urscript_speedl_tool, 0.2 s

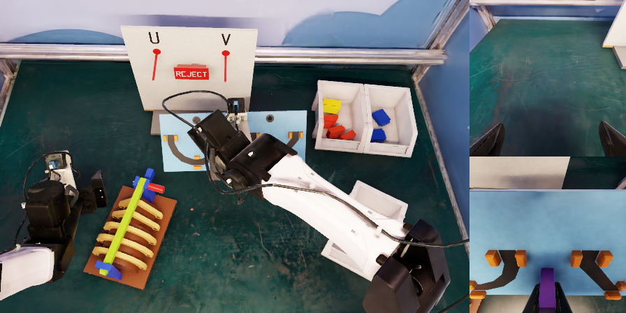R 29 690 378, 2 81 58, 100 -4 3, 12. L -329 794 372, -12 47 88, 99 2 13, 97. Camera 859, 3 88 48, 100 -3 0

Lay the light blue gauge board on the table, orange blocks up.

speedl(in_tool([-0.075, 0.062, 0.058, -0.01, -0.71, -0.01]), a=5) # right
rq_move(255) # right
speedl(in_tool([0.000, 0.000, 0.000, 0.00, 0.00, 0.00]), a=5) # left
rq_move(0) # left
